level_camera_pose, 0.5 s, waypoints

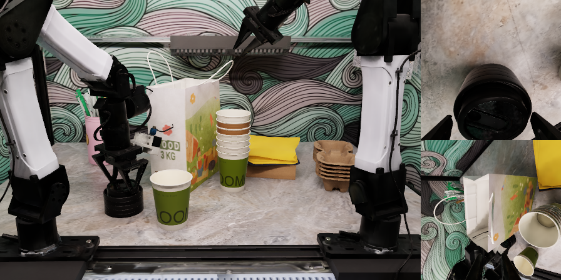R 75 44 930, -59 70 40, 65 71 -27, 22. L -201 336 789, 5 100 4, 72 -1 -70, 86. Camera 403, 0 28 96, 100 0 0
R519511482441570540565571473022 L450584447505600504572499430086

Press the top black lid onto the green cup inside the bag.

R519511482441570540566571473022 L450584447505600505571500430076
